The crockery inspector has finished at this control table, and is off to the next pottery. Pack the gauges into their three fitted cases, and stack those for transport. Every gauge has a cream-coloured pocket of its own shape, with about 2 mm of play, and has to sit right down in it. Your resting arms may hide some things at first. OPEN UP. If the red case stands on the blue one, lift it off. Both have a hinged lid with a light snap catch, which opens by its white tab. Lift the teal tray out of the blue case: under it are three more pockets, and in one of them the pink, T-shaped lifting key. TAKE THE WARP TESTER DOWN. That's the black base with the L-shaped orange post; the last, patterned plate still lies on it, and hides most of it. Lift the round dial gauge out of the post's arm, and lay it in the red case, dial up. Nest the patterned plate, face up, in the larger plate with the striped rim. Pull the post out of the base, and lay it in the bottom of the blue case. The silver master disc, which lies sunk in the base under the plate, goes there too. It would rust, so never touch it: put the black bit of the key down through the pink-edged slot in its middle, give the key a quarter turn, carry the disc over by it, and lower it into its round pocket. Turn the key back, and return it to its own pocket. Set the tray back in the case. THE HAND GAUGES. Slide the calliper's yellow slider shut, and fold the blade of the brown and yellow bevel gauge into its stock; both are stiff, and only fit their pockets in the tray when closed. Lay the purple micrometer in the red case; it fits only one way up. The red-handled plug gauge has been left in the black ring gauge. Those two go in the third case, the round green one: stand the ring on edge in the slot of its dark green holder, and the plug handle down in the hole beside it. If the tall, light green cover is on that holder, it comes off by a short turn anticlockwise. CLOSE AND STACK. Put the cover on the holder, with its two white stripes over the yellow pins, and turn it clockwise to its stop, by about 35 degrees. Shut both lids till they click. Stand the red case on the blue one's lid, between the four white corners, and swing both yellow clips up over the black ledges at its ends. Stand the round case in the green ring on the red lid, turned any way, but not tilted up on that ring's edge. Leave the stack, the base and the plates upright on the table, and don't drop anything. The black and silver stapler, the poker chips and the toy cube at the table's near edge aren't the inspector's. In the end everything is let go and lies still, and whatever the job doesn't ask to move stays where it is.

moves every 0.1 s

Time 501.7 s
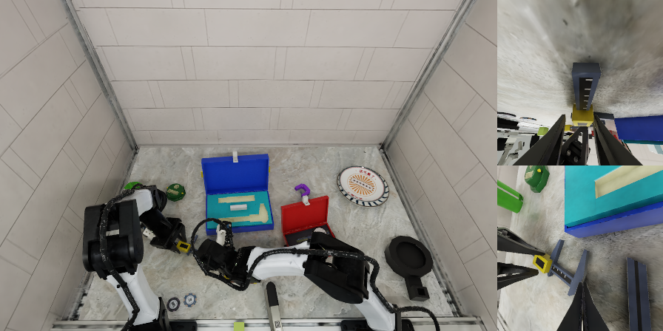C549 R470720339455574551587548506000 L446719344539591484533502594039

R503505499 L502500505
R503506499 L502500504
R503506499 L502500503
R503505499 L502499502
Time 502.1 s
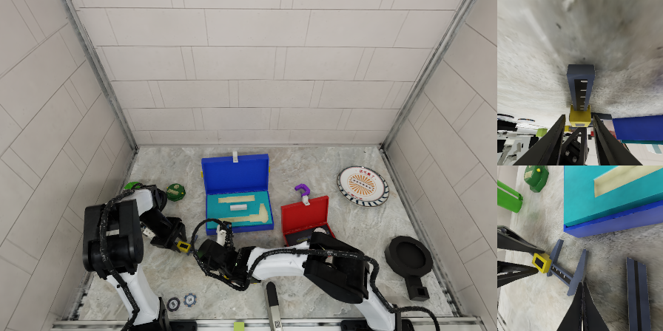C549 R470720339456574550587548506000 L446719345539591485533501594039

R502504499 L502499501
R501502500
hold
hold
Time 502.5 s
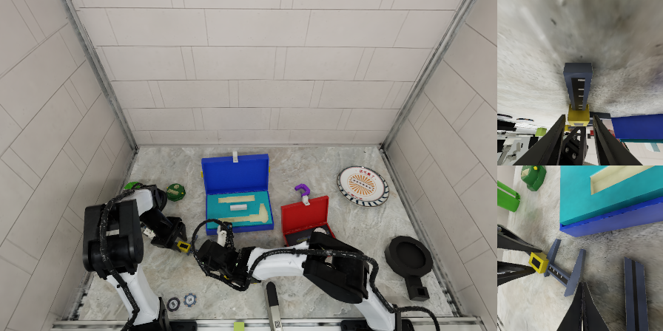C549 R471721339456574550588548506000 L447719345540591486532501595039

hold
L500500500499500500480
L499500500499500500480
L499500500500500500489
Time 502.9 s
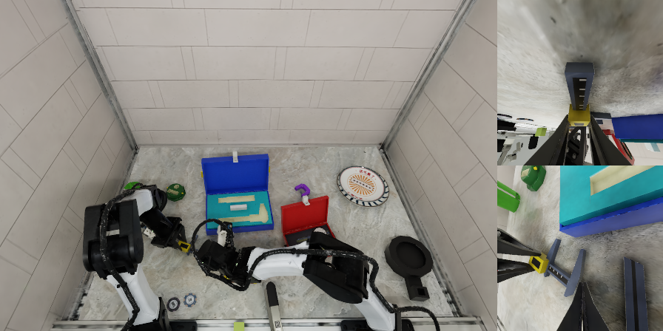C549 R471721339456574550588548506000 L447719345540590486532501595026

L499500500500500501494
L499500500500500500494
L499500500500500500494
L499500500500500500504
hold
L509500499500499500500
L518500497500498500490
L525500495500498500504
L525500495
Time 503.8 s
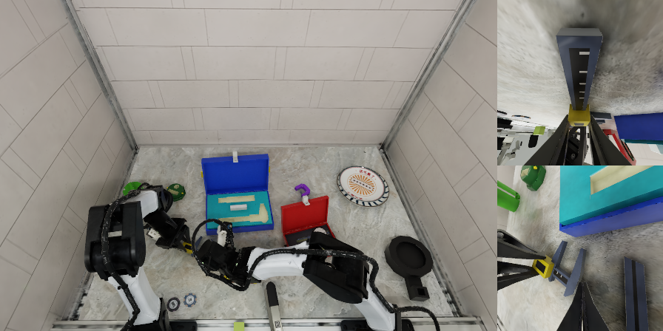C549 R471721339456574550588548506000 L452719344540590484532502595026

L521501496502498500500
L513501499502498500500
L510501499502498500500
L509501499
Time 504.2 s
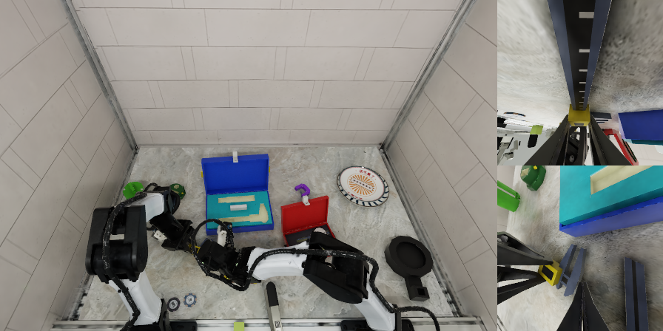C549 R471721339456575550588548506000 L456719342540590484532502595026

L510501498502499500490
L508501498
L507501498502500500504
L508500497
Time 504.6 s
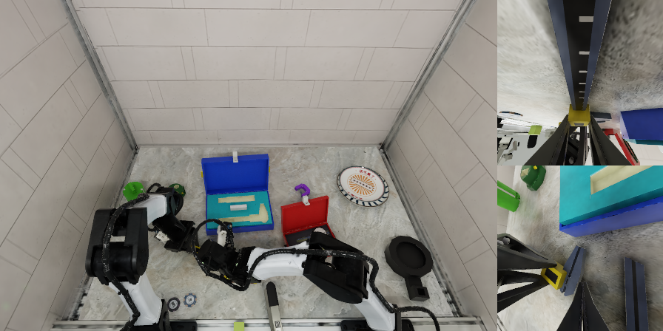C549 R471721339456575550588548506000 L458719342540590485532502595026

L509500496501501500490
L508500497
L505500497501501500504
L503500497
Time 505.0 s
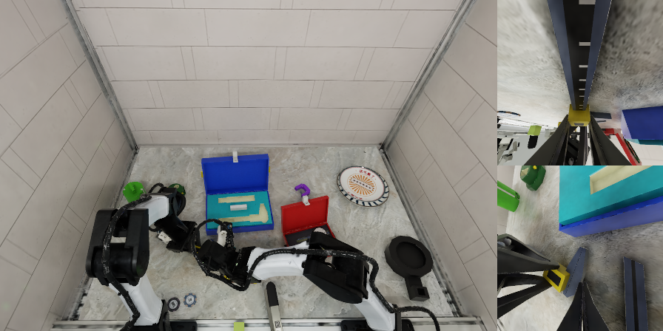C549 R471721339456575550588548506000 L460719341540590485533501595026

L503500497501500500490
L503500497
L503500497501500500504
L503500497
